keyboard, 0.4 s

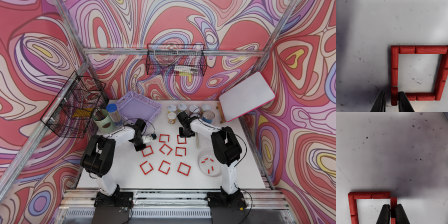R 129 867 488, 1 97 24, 100 -1 3, 6. L -170 875 399, 10 99 5, 40 0 -91, 17. Camera 896, 0 78 63, 100 -1 0

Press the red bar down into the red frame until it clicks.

R> f4 x6 L> r3 s1 x17
